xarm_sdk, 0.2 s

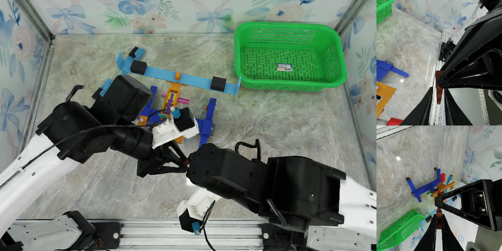R 143 -8 326, 47 48 -74, 21 76 62, 9. L 141 20 303, -21 -76 -62, -90 -9 42, 23. Camera -2 0 844, 39 1 -92, 0 -100 -1
right.set_servo_cartesian([143.3, -8.3, 325.7, 140.4, 14.8, 152.7])
right.set_gripper_position(83)
left.set_servo_cartesian([140.9, 20.0, 302.8, 145.6, -41.4, -59.6])
left.set_gripper_position(207)

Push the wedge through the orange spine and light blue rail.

right.set_servo_cartesian([143.2, -8.4, 325.9, 140.3, 14.8, 152.7])
right.set_gripper_position(0)
left.set_servo_cartesian([142.6, 30.7, 311.2, 145.4, -41.6, -59.6])
left.set_gripper_position(209)
